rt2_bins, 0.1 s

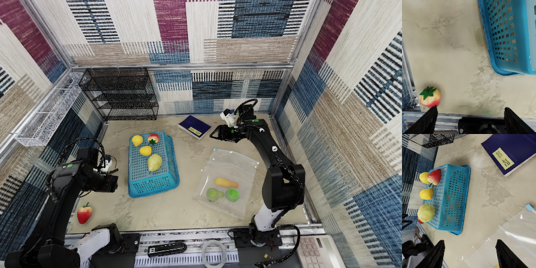R 394 -155 219, 32 71 -63, 29 -70 -65, 60. L 196 341 155, 17 9 -98, -5 -99 -10, 79. Camera -110 -75 883, 62 -1 -79, -4 -100 -2

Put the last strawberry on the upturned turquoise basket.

0 128 128 128 128 128 128 89 123 138 125 130 128 131 35
